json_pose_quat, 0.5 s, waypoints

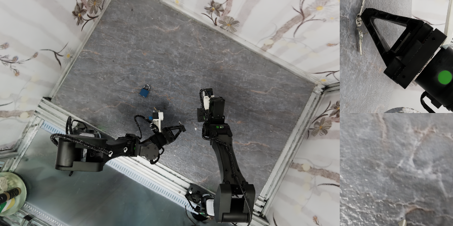R 384 -86 21, 37 26 -89, 57 -82 0, 1. L 239 -29 98, 81 -53 -24, 26 -4 96, 31. Camera 234 31 920, 5 2 -100, 48 -87 1
{"right": {"position": [0.384, -0.086, 0.021], "rotation": [0.070, -0.928, -0.290, -0.222], "gripper": 0.001}, "left": {"position": [0.239, -0.029, 0.098], "rotation": [0.556, 0.671, 0.413, 0.264], "gripper": 0.031}}

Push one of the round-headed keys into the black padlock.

{"right": {"position": [0.382, -0.087, 0.021], "rotation": [0.068, -0.928, -0.293, -0.219], "gripper": 0.028}, "left": {"rotation": [0.556, 0.672, 0.412, 0.264], "gripper": 0.019}}
